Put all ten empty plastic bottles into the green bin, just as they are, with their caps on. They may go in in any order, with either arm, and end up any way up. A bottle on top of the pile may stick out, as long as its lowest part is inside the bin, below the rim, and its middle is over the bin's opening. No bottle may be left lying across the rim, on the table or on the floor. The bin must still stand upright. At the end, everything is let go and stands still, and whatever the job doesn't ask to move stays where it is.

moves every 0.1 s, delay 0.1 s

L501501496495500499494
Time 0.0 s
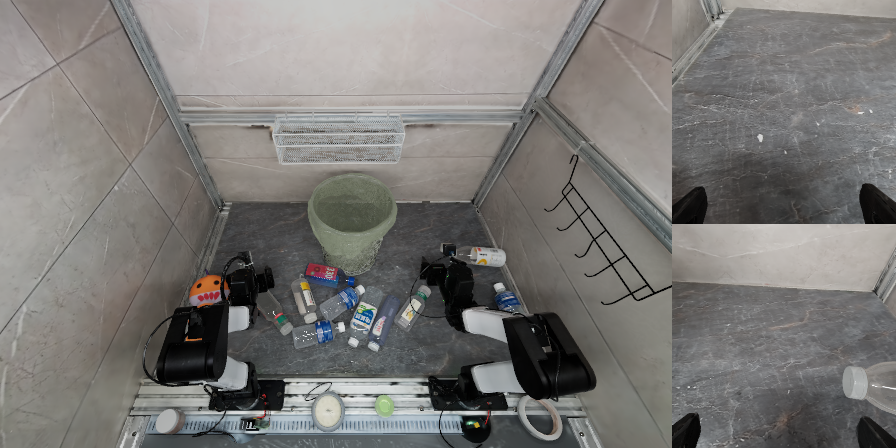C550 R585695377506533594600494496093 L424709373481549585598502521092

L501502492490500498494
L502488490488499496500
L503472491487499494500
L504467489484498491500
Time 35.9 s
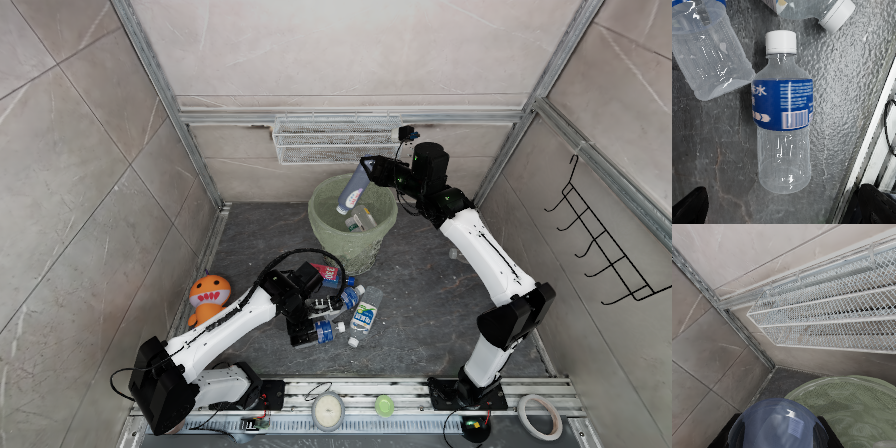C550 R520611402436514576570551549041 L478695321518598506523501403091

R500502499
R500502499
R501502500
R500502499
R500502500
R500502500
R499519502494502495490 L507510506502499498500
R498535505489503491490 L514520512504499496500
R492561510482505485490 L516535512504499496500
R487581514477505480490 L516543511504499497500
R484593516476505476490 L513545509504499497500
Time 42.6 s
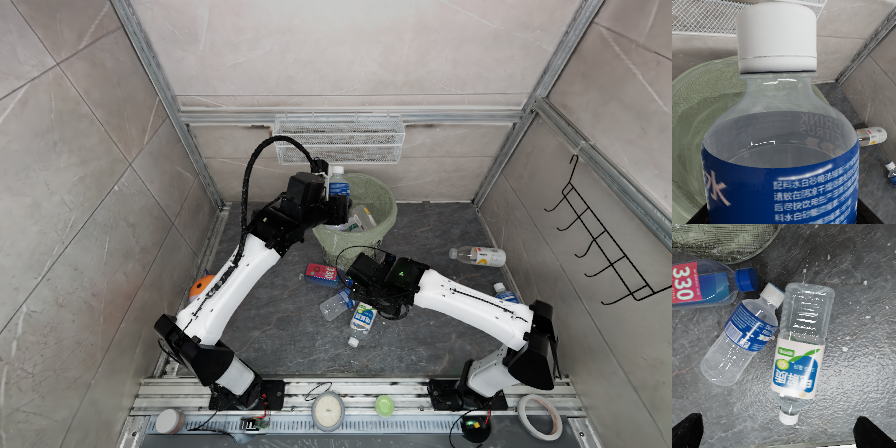C550 R524684335490594532592521467089 L501630381544549575590469468061

R498535483493510497500 L515514548504491500490
R503527489495505494500 L512507532503495499490
R504517495497502495500 L508498517504497498490
R504512497499501495500 L505492511505498497490
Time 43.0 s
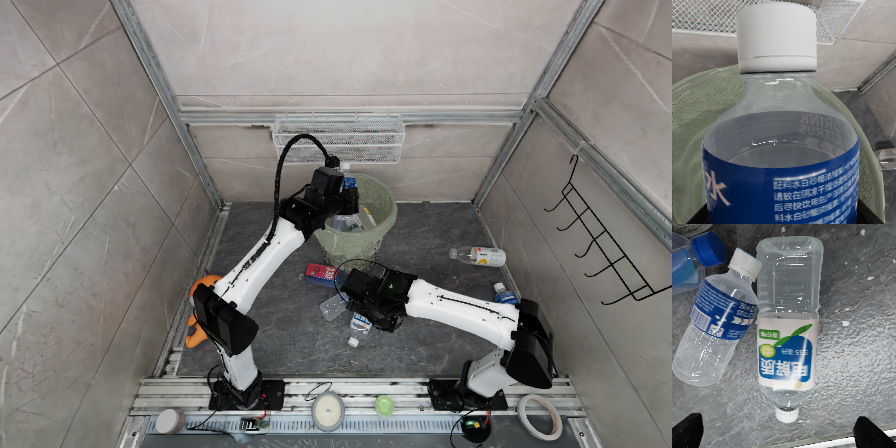C550 R523692330492596526588519457089 L506638394536552577593472475061

R504511497499500495500 L504493509504498497490
R504509498499500495500 L504493509504498497490
R504510497499499495500 L504493509504498497490
R504509497499499495500 L504494509504498497490
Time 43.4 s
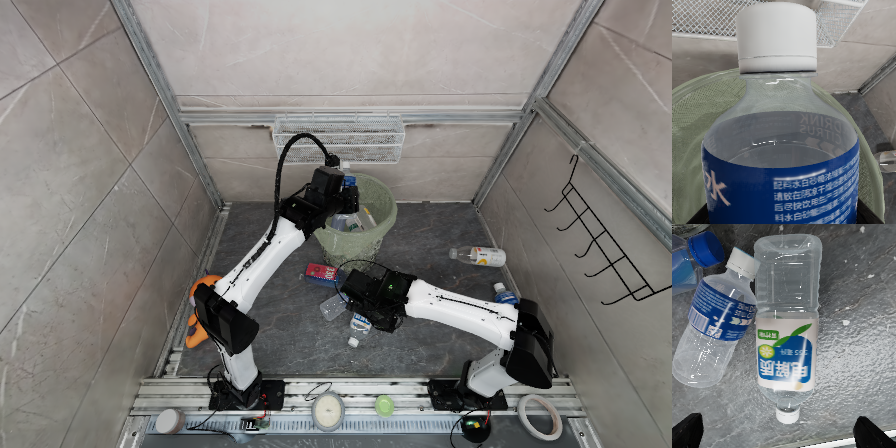C550 R523693330492596526588519456089 L506638394536552578593472476061

R504509498499499495500 L505496508503499497490
R504506499499500496500 L504498506502499498490
R504503500500500497500 L503500503
R504501500 L501499501
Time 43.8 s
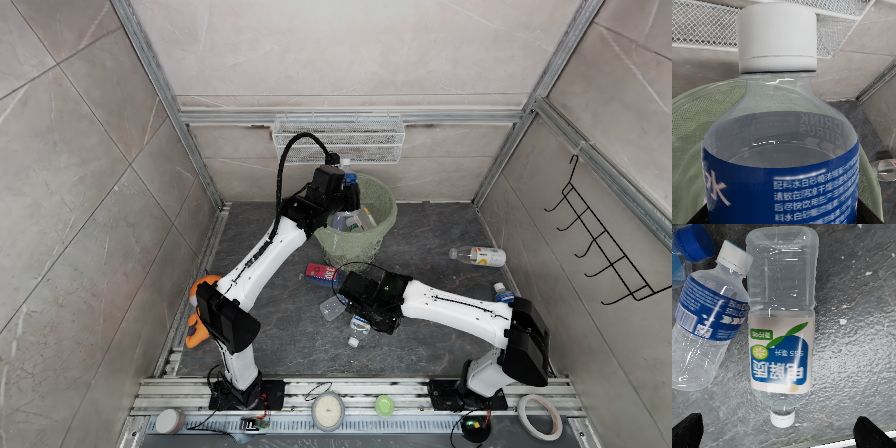C550 R523695329494597524589516457089 L506637396536549580593471476061

R503500500
R502500501
hold
hold
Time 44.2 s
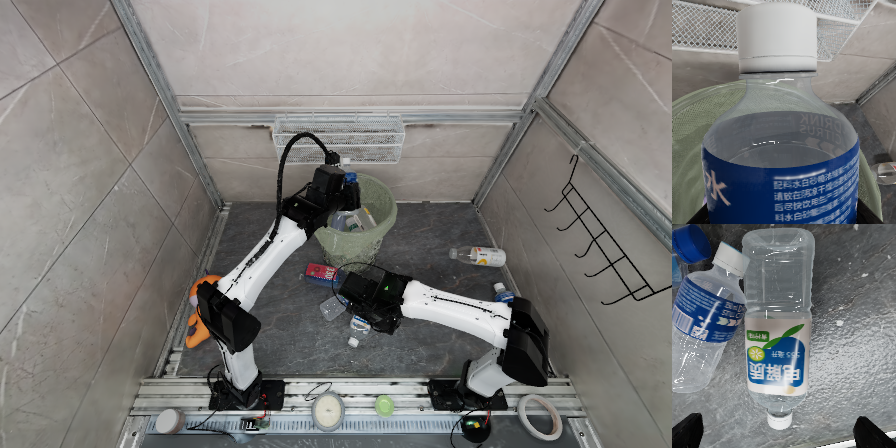C550 R523695329495597525589516457089 L506636397536548580592470476061

hold
hold
R501505500498500495500 L500515500495501505490
R503511500496499490500 L499530500490501510490
R493514505495499488500 L500554505483501515490
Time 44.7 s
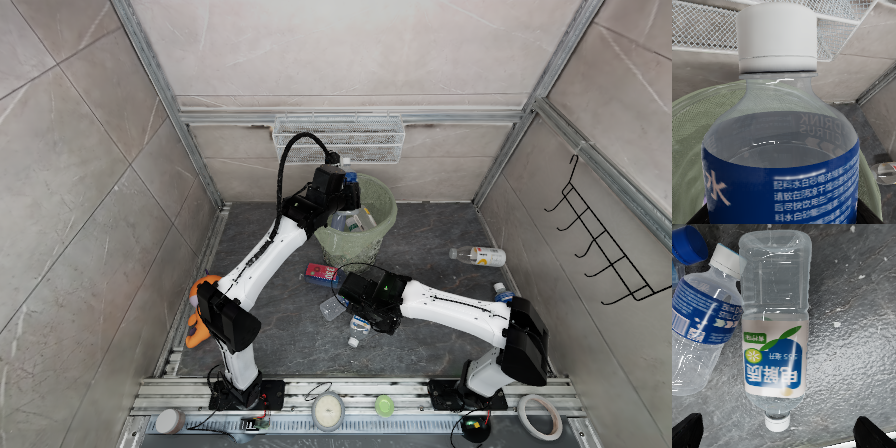C550 R524697329498597524589512457089 L507637397536548580593470477061

R481511511496499490500 L502576508477501520490
R478520514498499496500 L502589510473501521490
R482533514500498500500 L500592508472500520490
R492541509 L496582503475499517490
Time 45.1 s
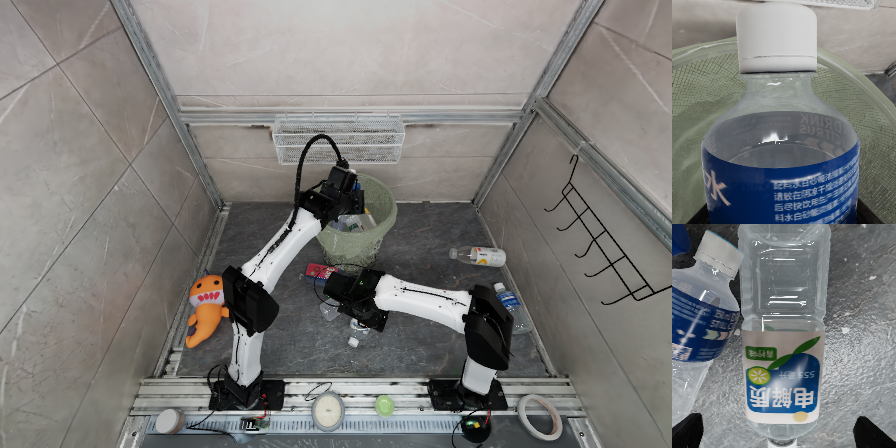C550 R520704332509598519590501456089 L510655402528566570596479481061

R496545508 L492571500478498514490
R497537506500499501500 L489555497482497511490
R497528507 L489544497486497509490
R497516507501500502500 L489532496490498507490
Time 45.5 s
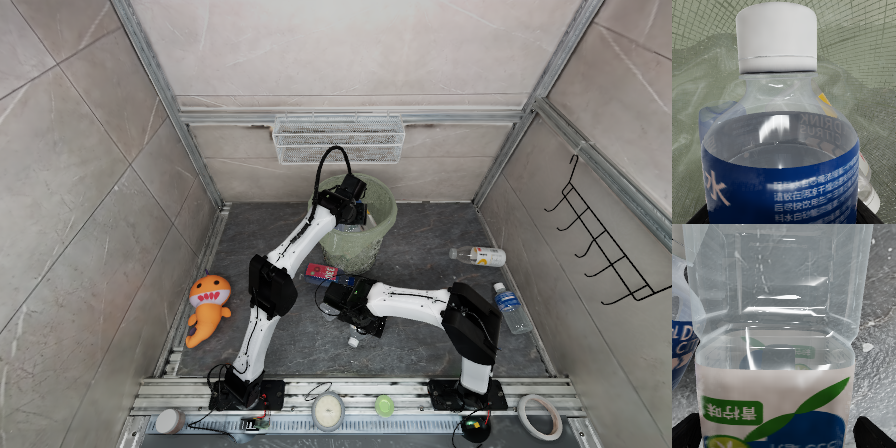C550 R520717332511598518591498458089 L511675405519581556598488484061

R500510504500500501500 L491523496493498505490
R500505503500500500460 L492515497495499504517
R502503502499500499460 L493512497496499503517
R503502501499500499465 L493510496496500504514
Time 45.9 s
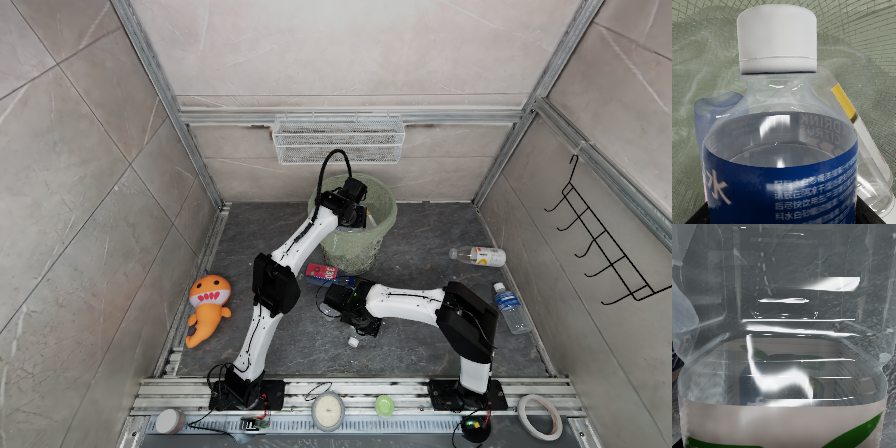C550 R520720332510598519590499457066 L511679405517583553598490485069

R505501500498500498476 L493509496496502505500
R507496498498501497476 L494499494499508507500
R509491496497501496476 L495492492501513509500
R510475493497501495490 L496471485507521512500
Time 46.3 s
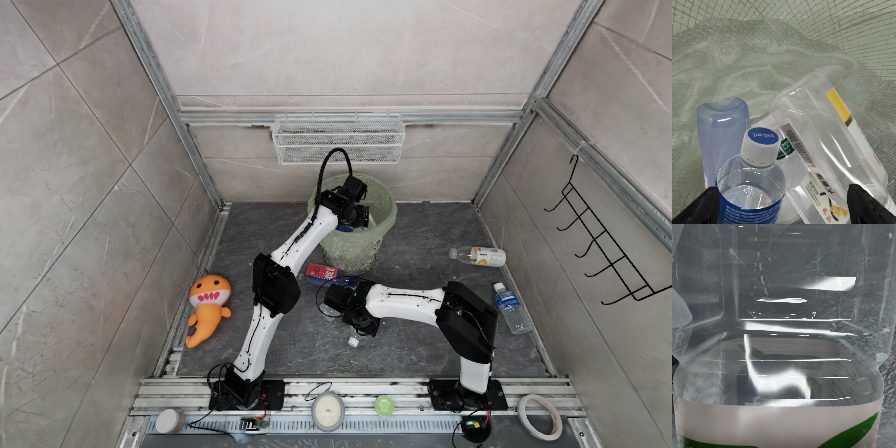C550 R521720332511598518590497457060 L511678405517582554598491482076

R508459492497501496490 L497448478512527512500
R502443494 L491427466513524506500
R500433495 L484415455512519499500
R495440497501500504490 L475426443505509490500
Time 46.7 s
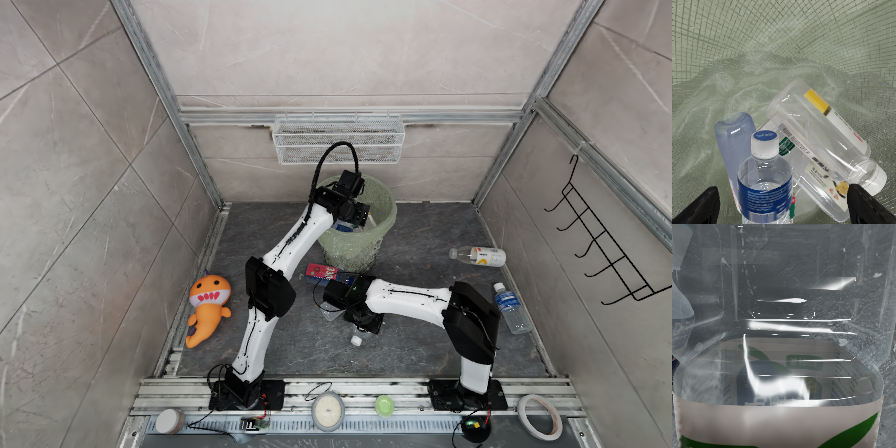C550 R522711331516598515590492457060 L510664402522577560593501464076

R492451499502500505490 L470444438497501483500
R497470498501500503490 L473471450493499487500
R499481498 L478486466494498491500
R500488498 L487502481494499497500
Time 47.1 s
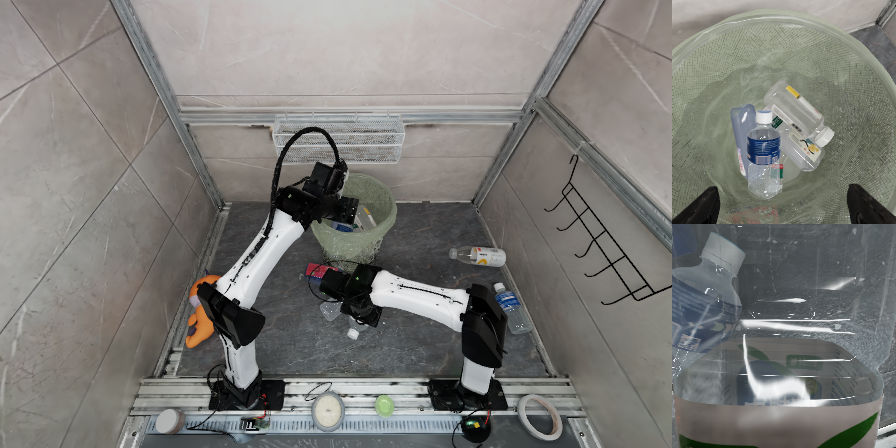C550 R520699331512598517590496458060 L501642386534569564592491461076

R499489499 L494513488493500500500
R498489500501501503490 L498511491494501500500
R497489500501501503490 L498510491495501500500
R497489500501501503490 L497510492495501500500
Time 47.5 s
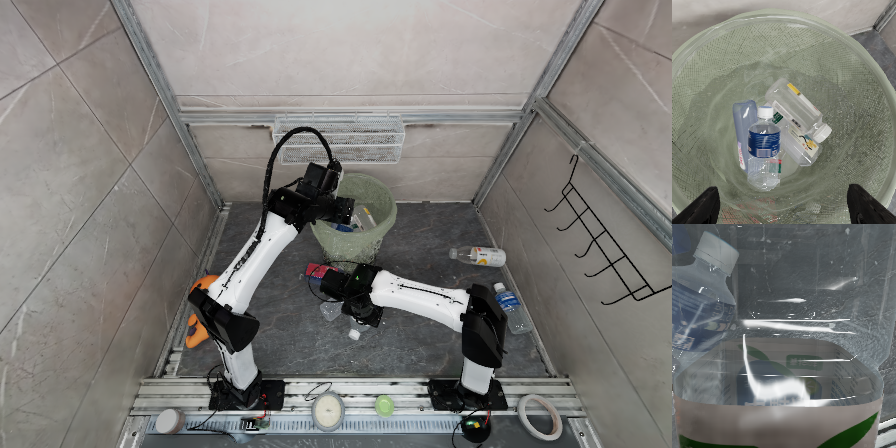C550 R520698331513598517590495457060 L500641384534569564592489463076

R497491500501500503490 L497510492495501501500
R499495500 L497505493496501500500
L497501494
L497500495
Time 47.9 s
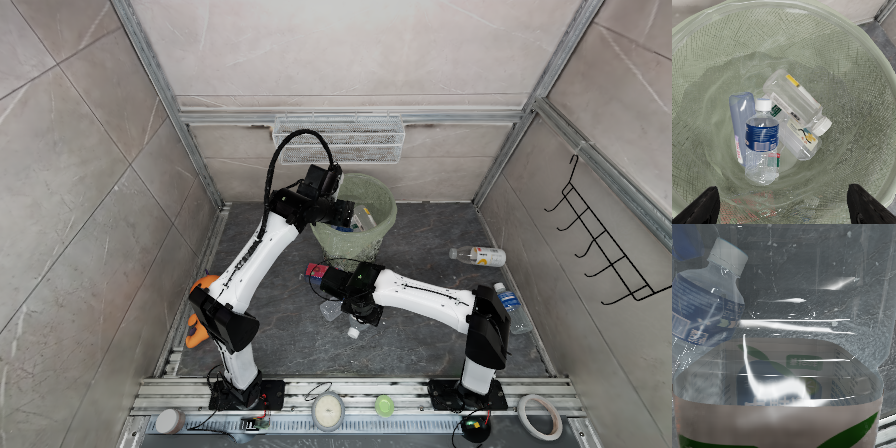C550 R519695331511598518590498457060 L499644383535572561592488462076

L498499497
R500502499 L499498498
R500502499
hold
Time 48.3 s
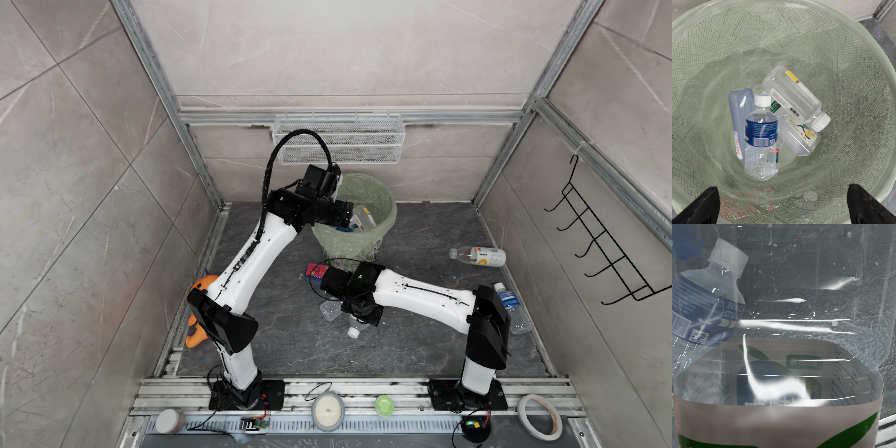C550 R519695331511598518590498457060 L499644382535572560592487462076

hold
hold
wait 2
R504491507505506502490 L497495496506503505514
R509481514510512505490 L493490491511507510514
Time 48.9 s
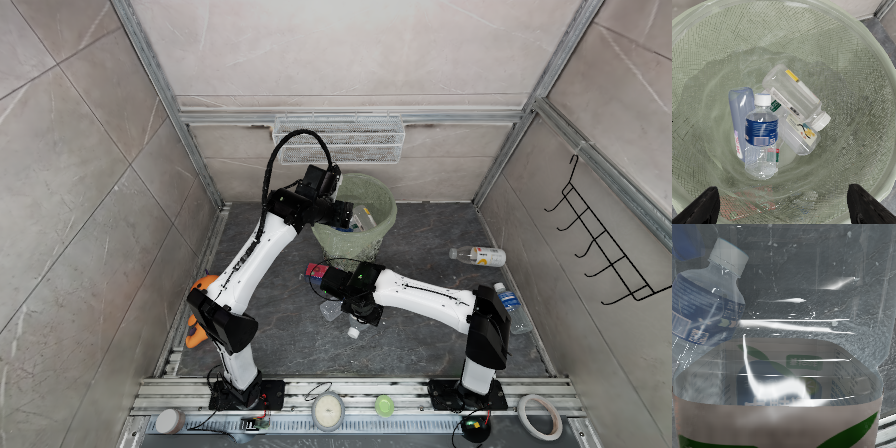C550 R519695331511598518590498457060 L499644382535572560592487462080

R515457524518519512490 L487487473515513515508
R520437532525523517490 L483483460518517518500
R523422539528525522490 L486494448514521515500
R523418542529525524490 L490506446510522512500
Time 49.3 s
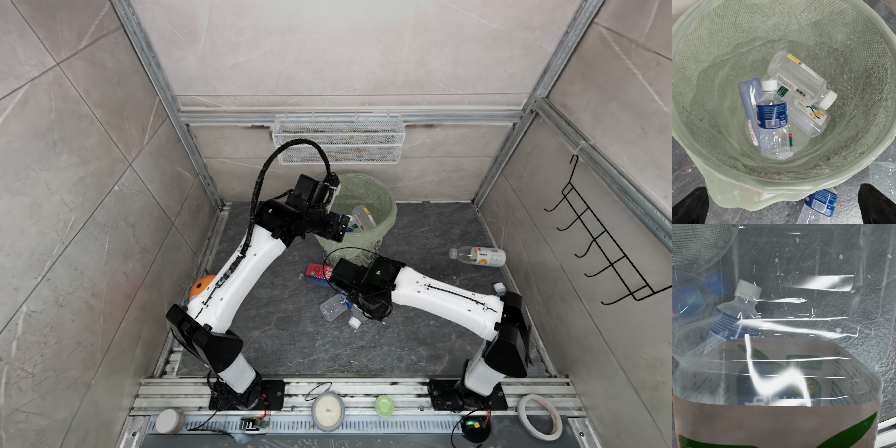C550 R523682335501595531582517445060 L493642372533571562587502451090

R518417544528523527490 L495528456504520510500
R512415546527521529490 L502543464500519509500
R503416549525515530490 L509554473497519508500
R496416553524510531490 L513557478497519507500
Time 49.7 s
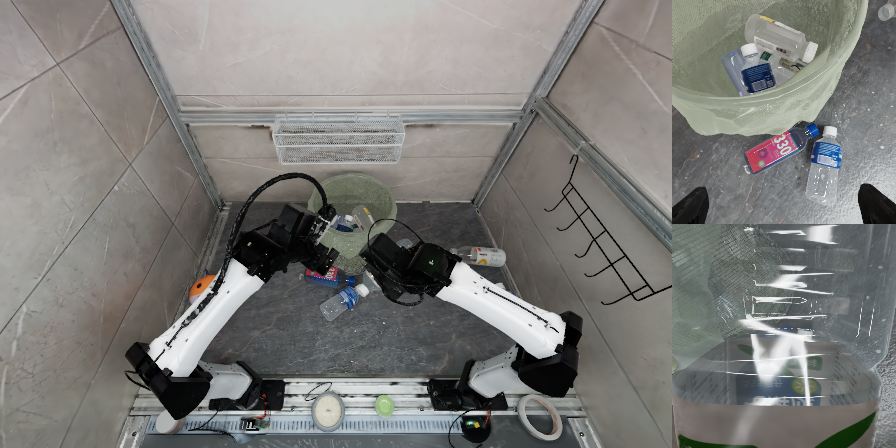C550 R530658345486583555560551438060 L488651355536574557577511437090

R487421560525502527490 L516558482497518506500
R480423564526494524490 L519559484497518505500
R469435570529481512490 L521560486495517505500
R459448576531472501490 L522560487494516504500
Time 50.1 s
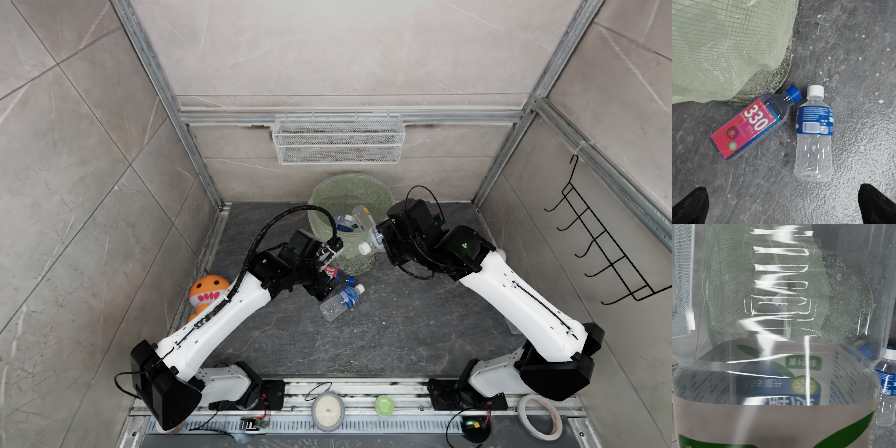C550 R531637362471563572540576449060 L490672347536582544565511425090

R452474576532465487490 L523556490490511504500
R449490573533461478490 L522554492486506504500
R454499560531465476490 L517541496487502504500
R460498550530470477490 L511531497489500504500
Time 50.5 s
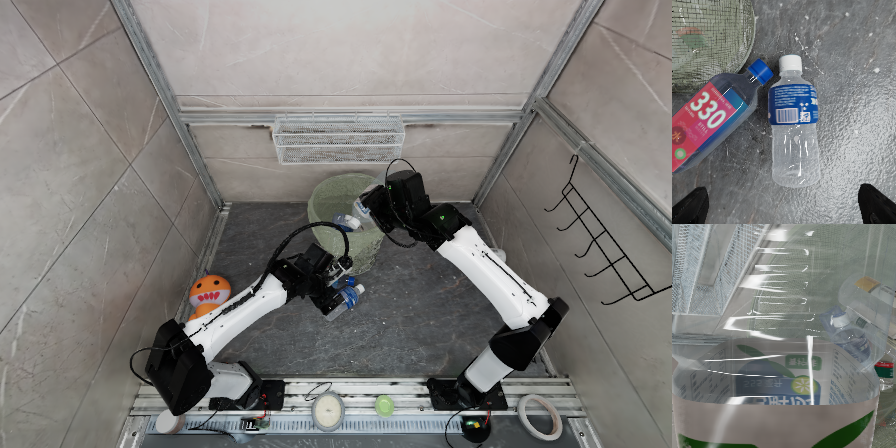C550 R520636385457553573560577479060 L494690343534589530557505418090

R473494534523480485490 L507517498494500502500
R484490524517489492490 L506507499498501501500
R492485517512494498490 L506503499
R495482514510497501490 L506502499
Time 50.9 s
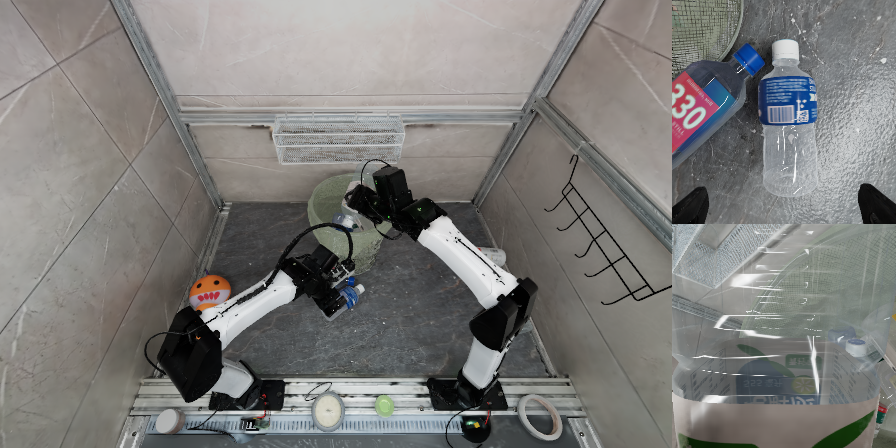C550 R513641393452552570575566502060 L495695343531592525558502419090

R495483513509498502490 L505502500
R495485513508499503490 L505502500
R495486512507499503490 L505502500
R495487512507499503490 L505502500
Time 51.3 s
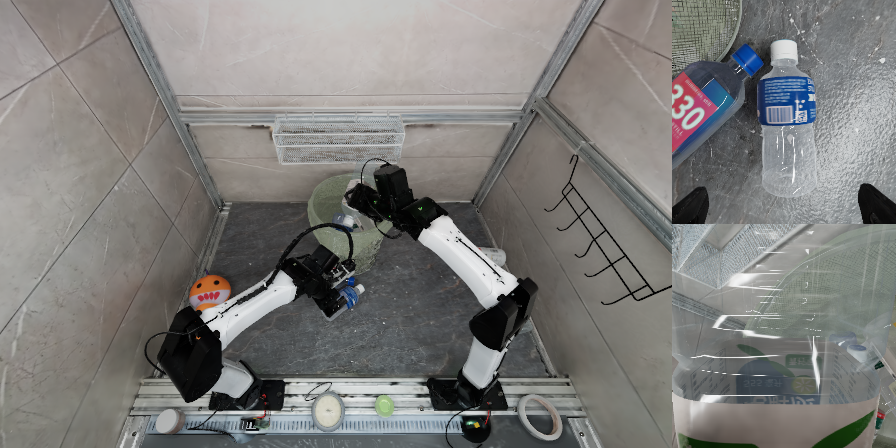C550 R513640394451551571576565505060 L495695343531592525558502418090

R495488510506499503490 L504502501
R497491507504499502490 L503500501
R498494504503500502490 L502499502
R499496502 L501498501
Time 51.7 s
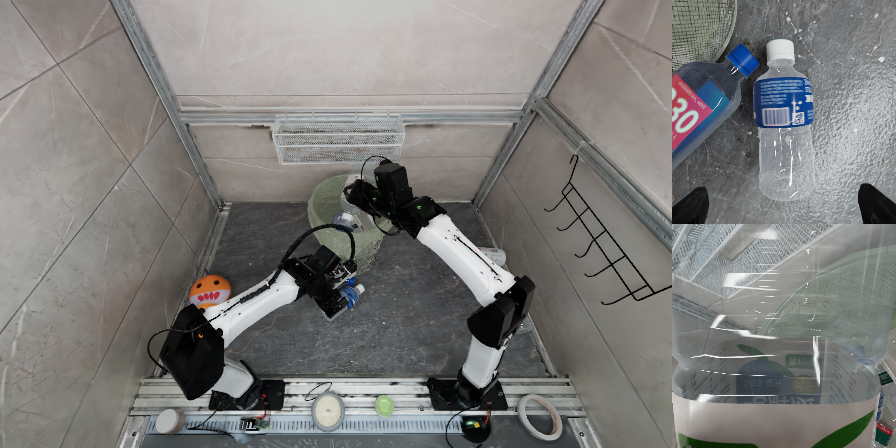C550 R512637397450546573574566508060 L496695343531592524557502418090

hold
R500502499
R500503499
R500503499
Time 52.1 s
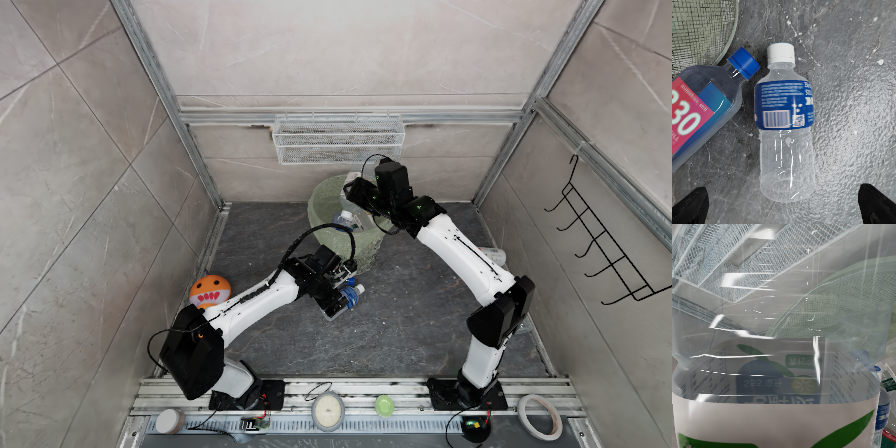C550 R511636397450544574574567510060 L496695343532592524557502418090

R500503499
R500503498
R500503499
R501503499
R501503499
R500503499
R500522498492499492490 L507509507502498498500
R501541498485498486490 L515518513504495496500
R497564503477497480490 L519534515504496496500
R494580506472497476490 L517547512503497498500
R493582503472499479490 L511552509502498500500
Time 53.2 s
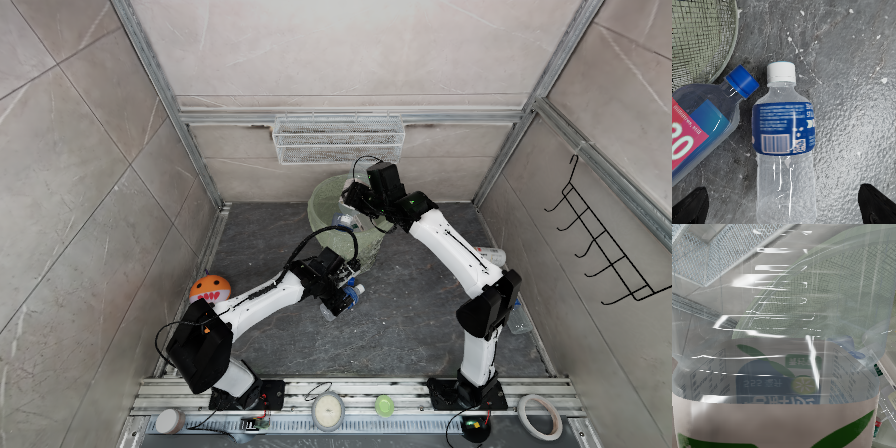C550 R510646400455558567580560502060 L501701346535590527559501419090

R496579497473501482490 L508550508502499500500
R499563492479501487490 L505540506502499501500
R497544492485500492490 L502533504501499501500
R496526493491500495490 L500521501
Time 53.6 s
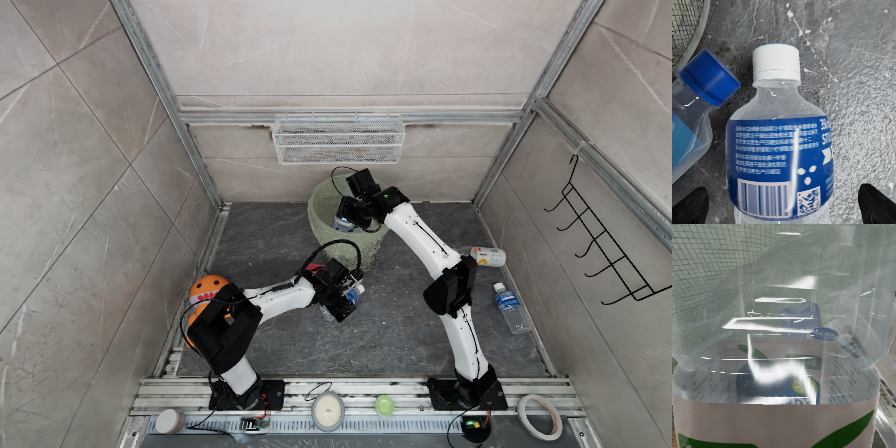C550 R507670403466579550589545489060 L503716347534591525558501419090

R495514496495499498490 L497516499500499502500
R496505497498500499517 L494511497500499503460
R498501497499500500517 L493510496499499504460
R498499497500498499514 L492509495498499504465
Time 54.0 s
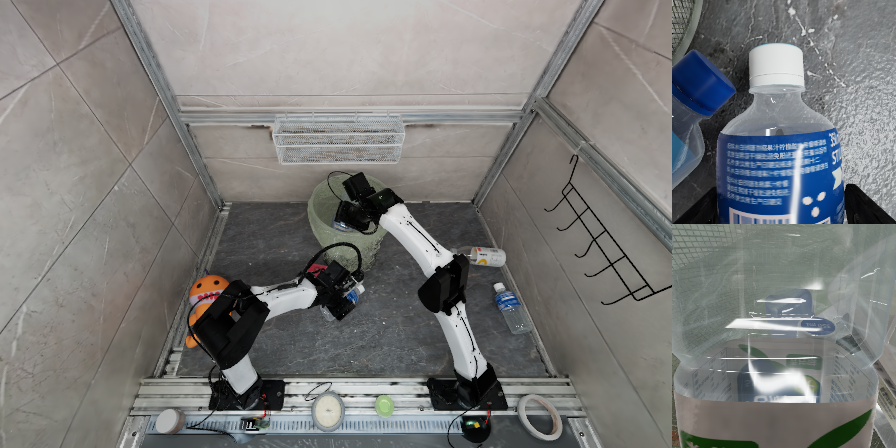C550 R506675402467582546590542488069 L504718348534590526558501419067

R499498497501497498500 L491509493498499504476
R500488498506491495500 L488506491497499505476
R501479499511485492500 L486502488496499506476
R506457497520477487500 L481488484495499507490
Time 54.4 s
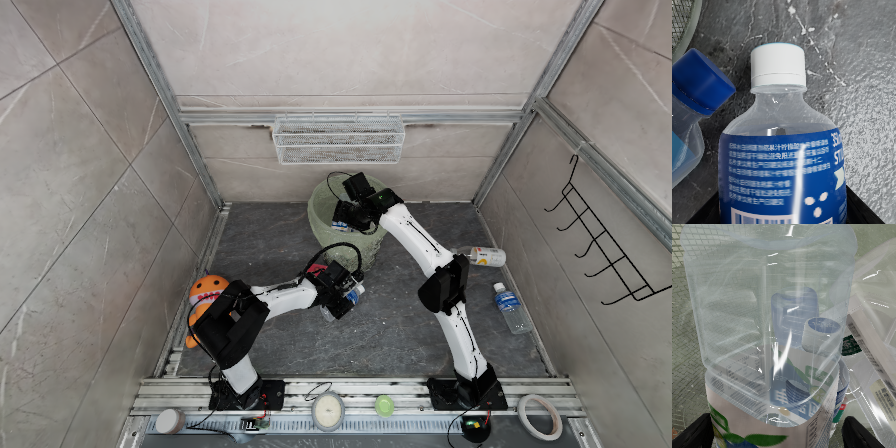C550 R506675402467582546591541492076 L504718347534591525558501419062

R510436495528471483500 L476473481494499508490
R521417483529473485500 L477456482496499506490
R530407472527478489500 L481444487499499504490
R541419459516491497500 L487449493501499502490
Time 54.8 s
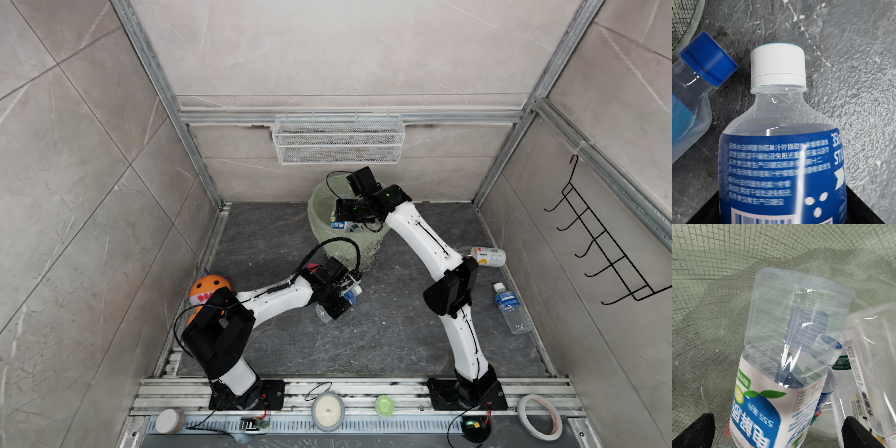C550 R508662400465577553593528522076 L500709344531592522558500419062

R547437453505501504500 L490460497502499501490
R539464463500505504500 L490481496
R530481475498505503500 L490494495499499503490
R516496486497503500500 L491499495499499503490
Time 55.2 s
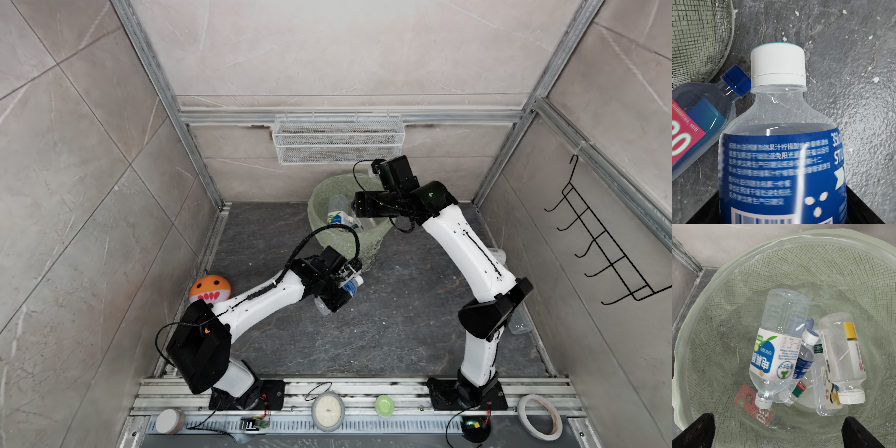C550 R520639387461569561592527528076 L500697344534591525558501419062

R507504492496502499500 L492498497
R505504495497502499500 L493497498
R504503495 L494497499
R504502495 L495497499
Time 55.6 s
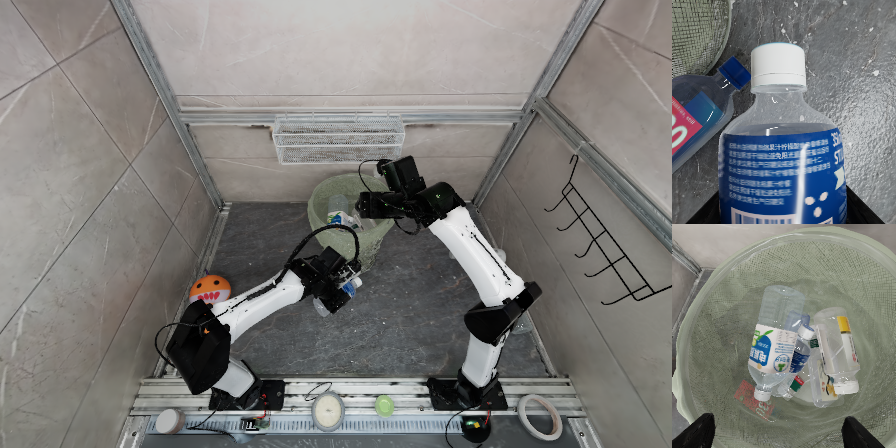C550 R522639386461569561592528527076 L500697343533591524558500419062

R504502496 L496498500
R504501496 L497500500
R503500497 L498501500
R502499497
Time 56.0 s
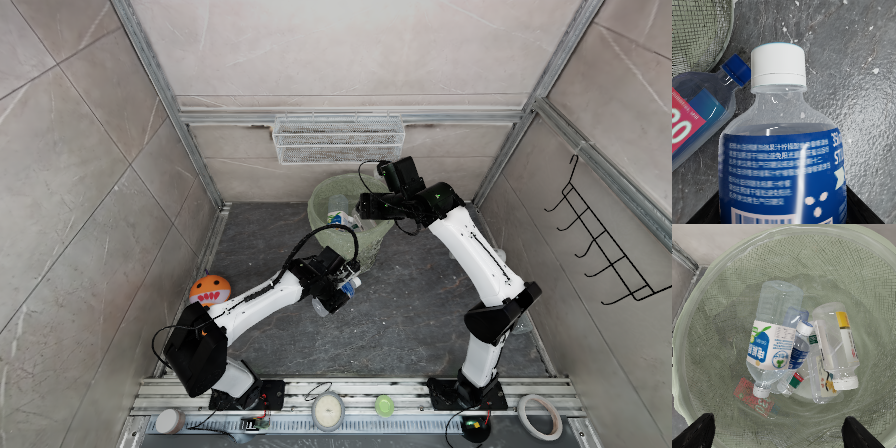C550 R522640385462571560593528526076 L499696343532591525559501419062

R502497498
R501496499
R501496499
R500497500
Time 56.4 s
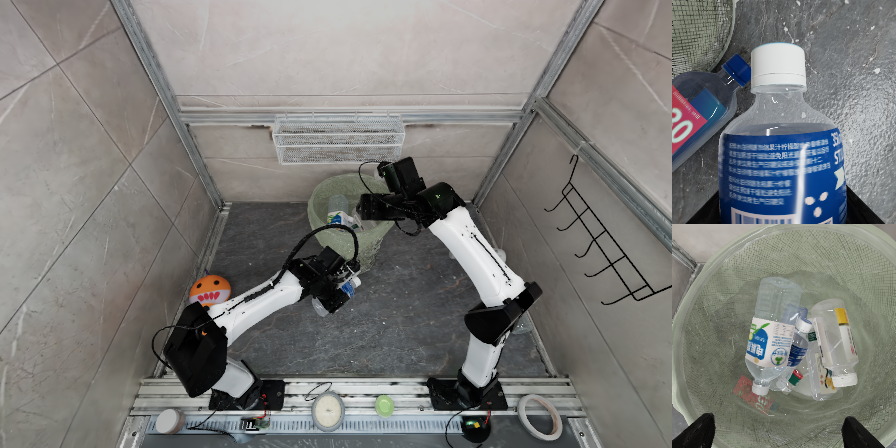C550 R523640385463571559593528525076 L499696343532591525559501419062

R500497500
R500498500
hold
hold
R515501502498510502516 L505490498501500496490
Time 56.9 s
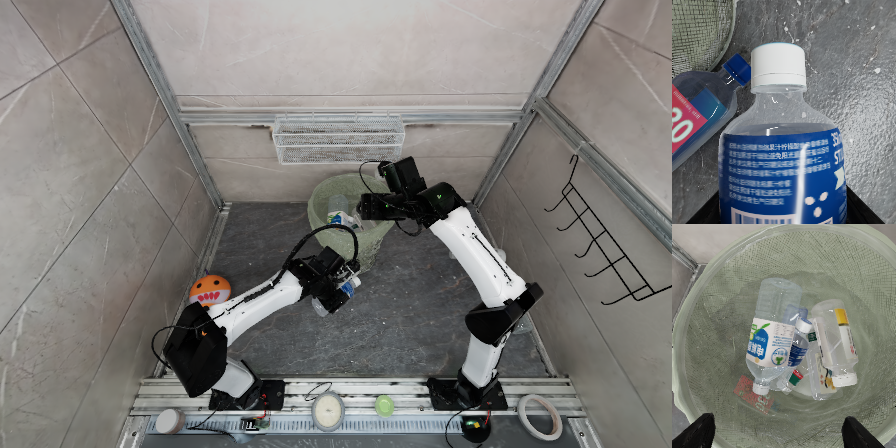C550 R523640384462571559593528525076 L499696343532592525559501419062

R530503504495520504516 L511477497502500491490
R553506506491534507508 L519453495505502483490
R569509509489545510500 L526434493508504477490
R579517509488551512500 L530418495509504472490
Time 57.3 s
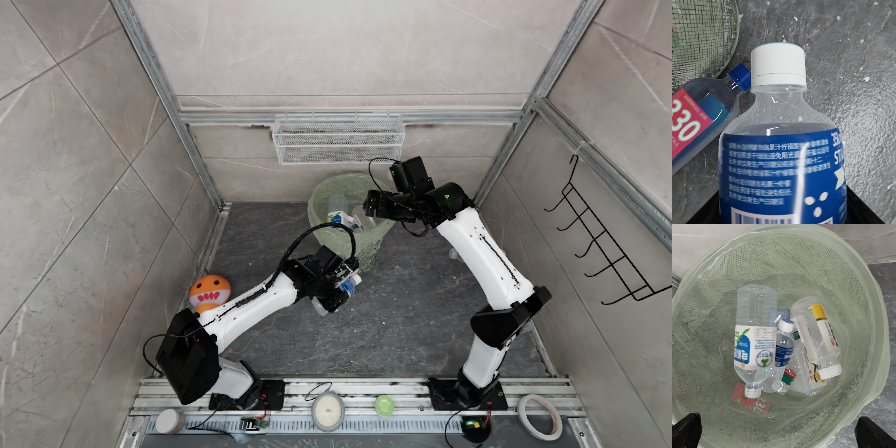C550 R532640385471572563594534505091 L499690342538588528560500420062

R581523508488554513500 L532408497510503469490
R581533507488555511500 L532409503505497468490
R580539508488554508500 L531412508500492467490
R579546506488552504500 L527417522492482465490
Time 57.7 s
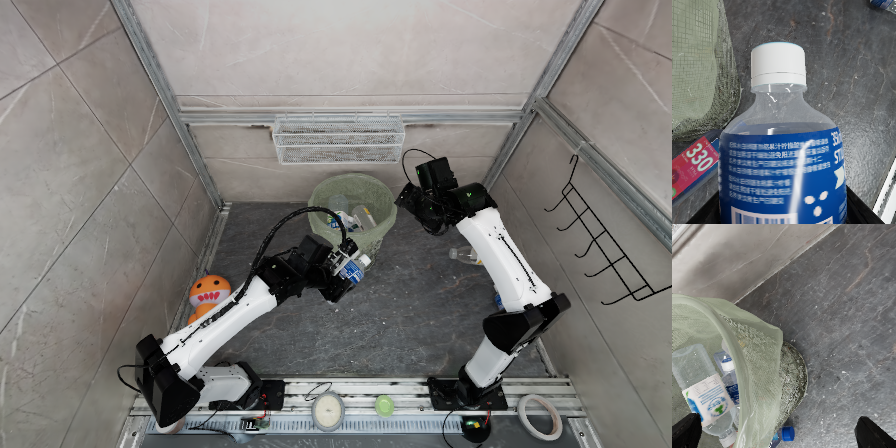C550 R559646387496577563578542453091 L505664343559572537560491421062

R578550505489550500500 L523419533486474463490
R576557505488546495500 L518431547481468463490
R574563505487544492500 L513444557477464465490
R573566505488541489500 L509460567477462467490
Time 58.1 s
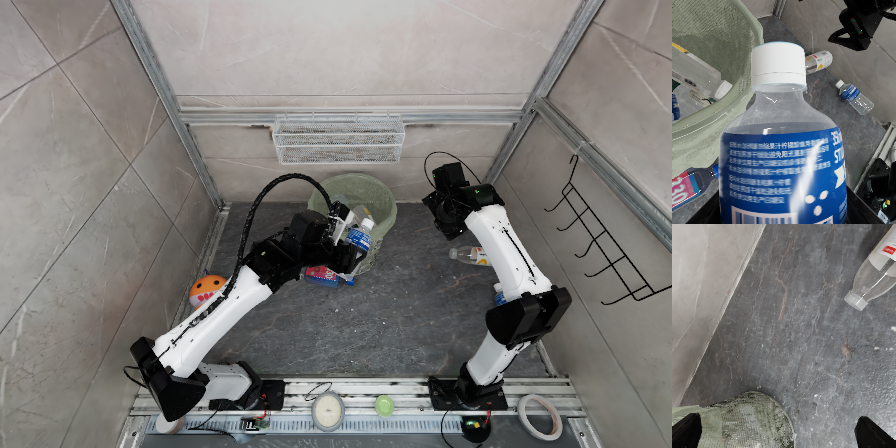C550 R583657388523583551544538419091 L510642352569555547571462441062

R573565504489539487500 L507468573478461469490
R572563503491537486500 L505479581485461475490
R572561505492536484500 L503486586491462480490
R565558503493531485500 L504499579500469491490
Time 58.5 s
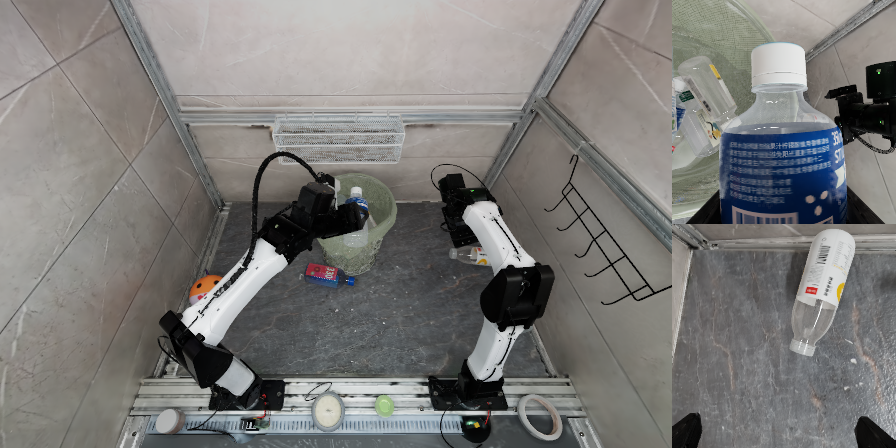C550 R605676389546584528512526404091 L512636373560551561574435481062

R558555500493526485500 L504507571506476500490
R539541497493517489500 L505510548506486504490
R524531495492509492500 L506506531505493503490
R512521494492504495500 L505498517505497501490
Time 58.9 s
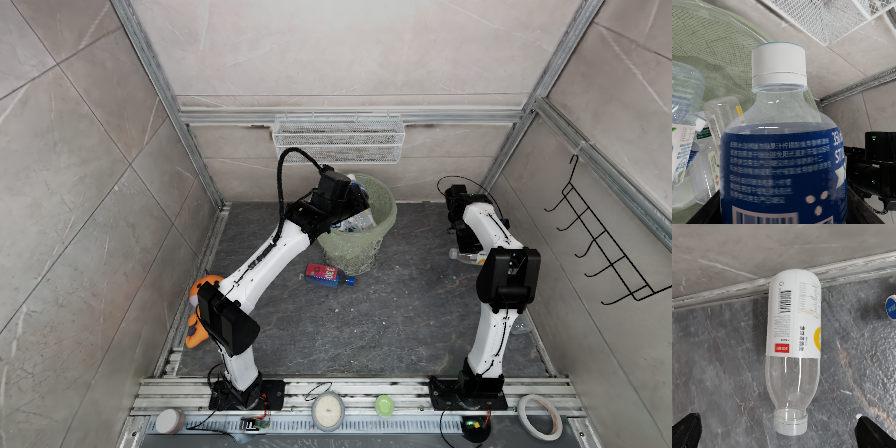C550 R620690390559580511490521403091 L513642391545553572577436499062

R508515494493502496500 L504491512506498499490
R506513494493501496500 L505489511506499499490
R505513495493501496500 L505490510506499499490
R504513495493501496500 L506490510505500499490
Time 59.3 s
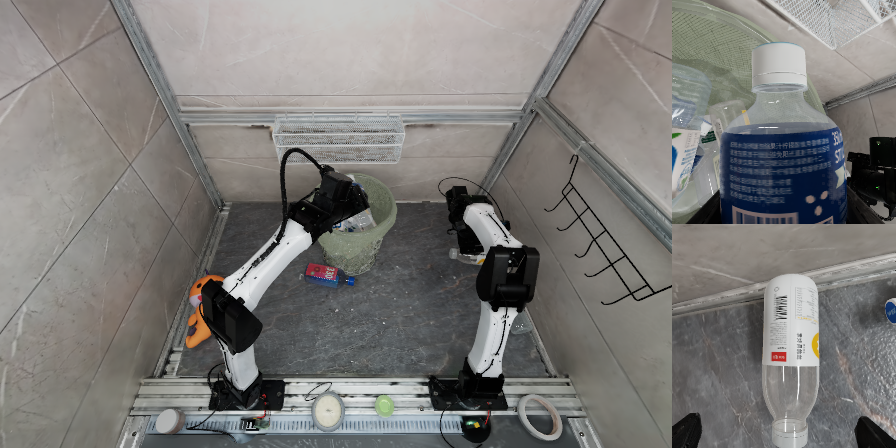C550 R622691390560580510488521403091 L513643392543554573578437500062

R504513495493501496500 L506491510505500499490
R504511495494501497500 L506493508504500499490
R503505496496500498500 L504498505
R502500497 L502500503
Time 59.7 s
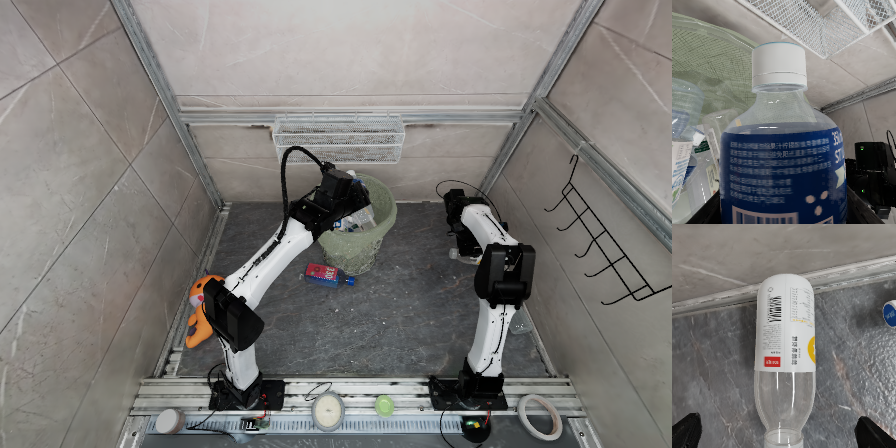C550 R623694389562579506488517402091 L514641394543550575577436498062

R500499498 L502499501
hold
hold
hold
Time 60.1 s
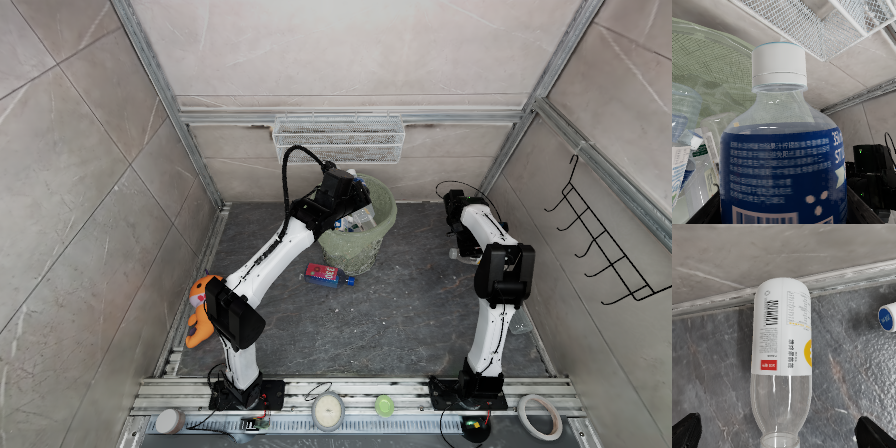C550 R623694389563578505488516402091 L514640395543550575577436498062

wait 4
R506510507502499500500 L502515500495501503490
R512521515503497500500 L505529500490502506490
R517536516503497500500 L511553506485503510490
R521547516503498500500 L515573511480503513490
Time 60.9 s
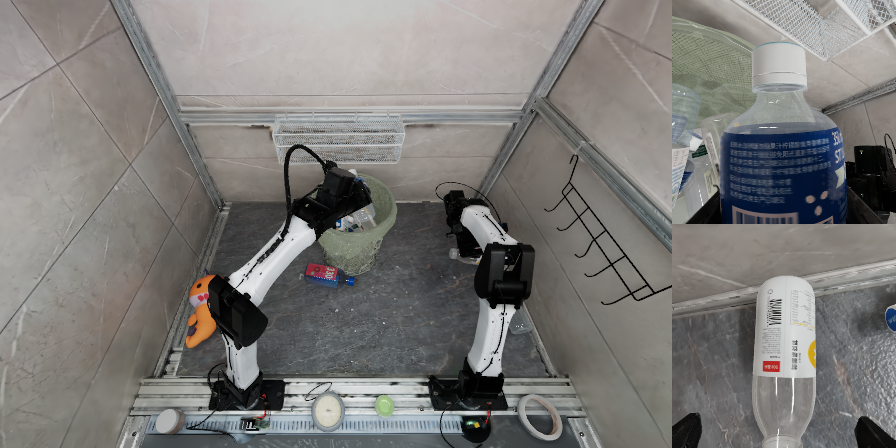C550 R624697390563578506489517402091 L515643397542552574578438499062

R520551512501498500500 L516578513480502514490
R516550512 L514575512482501513490
R511539511502499501500 L510558506488500511490
R508531510 L508543504493499509490
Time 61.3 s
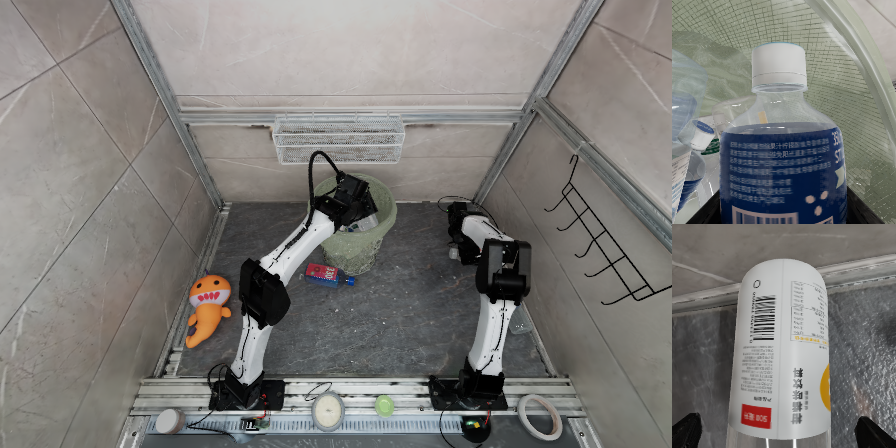C550 R631712391563577505489515402091 L520665404535568564585448508062

R505520507502499501500 L506526500496499507490
R502514503500499502500 L506516499498500505490
R501509501500500502460 L503510496498500503517
R500508500499500502460 L500507495498501502517
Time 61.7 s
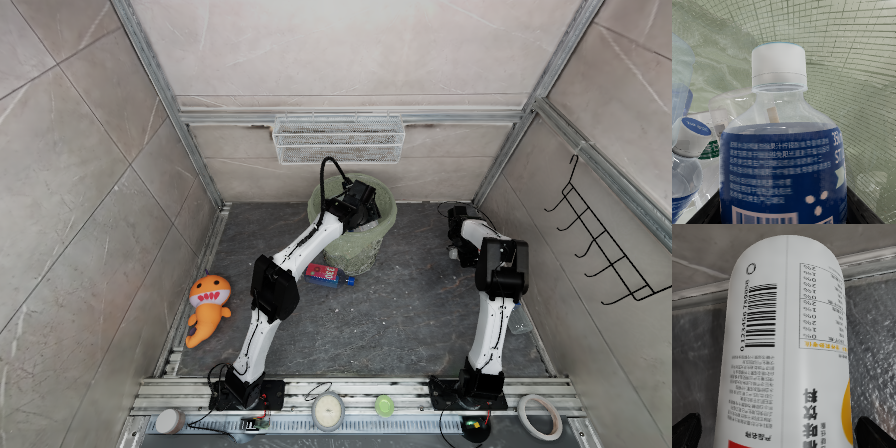C550 R632717392563577505489516402082 L523673405532572562588453510062

R499507499499500502470 L498507494497502503514
R498506498498500502477 L497507492497504504500
R496501496498500502478 L492500488498509508500
R494496494498501502478 L487494484499513512500
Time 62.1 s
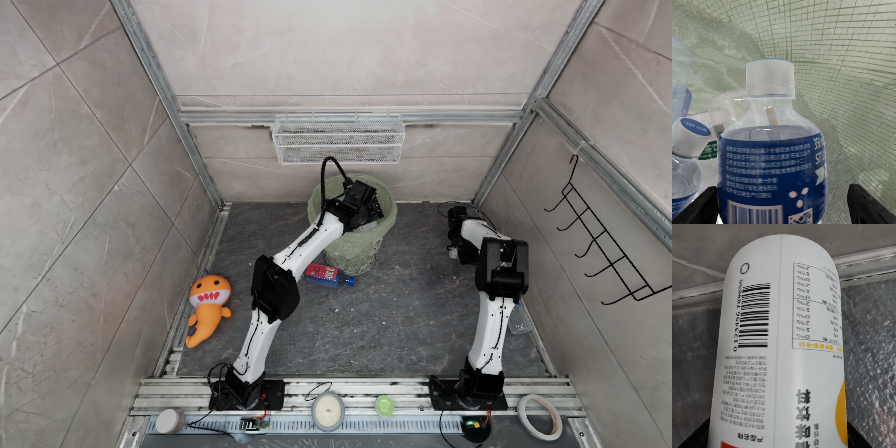C550 R632717392563577505489516402065 L523673405532572562589454508077

R489481489497501502490 L478474475504521519500
R485466485496502502490 L470453467509528523500
R480449487 L461433459511527520500
R477434492 L454422454512524514500
